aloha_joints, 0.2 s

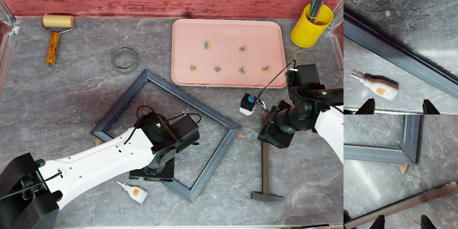R joints 5 87 63 -57 -13 -54, 286 -244 106, 13 22 -97, 86 -50 0, 36. L joints -54 105 77 -68 -1 -51, 179 57 74, -5 10 -99, -5 -99 -10, 52. Camera 15 13 836, 40 -1 -92, 0 -100 1
[-0.943, 1.838, 1.348, -1.186, -0.012, -0.893, 0.59, 0.081, 1.521, 1.101, -0.997, -0.225, -0.941, 0.41]

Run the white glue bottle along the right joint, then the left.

[-0.983, 1.843, 1.349, -1.235, -0.057, -0.585, 0.65, 0.081, 1.521, 1.101, -0.997, -0.225, -0.941, 0.41]
